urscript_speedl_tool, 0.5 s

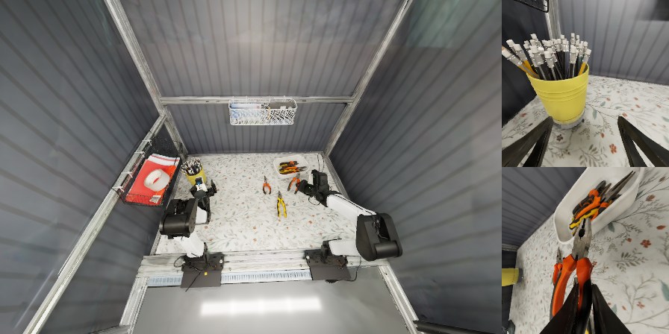R 292 770 496, -31 67 68, 81 55 -17, 16. L -288 766 509, -25 16 96, 96 -4 26, 89. Camera 884, 0 77 64, 100 0 0

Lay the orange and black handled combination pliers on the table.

speedl(in_tool([-0.089, 0.035, -0.020, 0.22, -0.32, -0.24]), a=5) # right
rq_move(255) # right
speedl(in_tool([0.000, 0.000, 0.000, 0.00, 0.00, 0.00]), a=5) # left
rq_move(0) # left
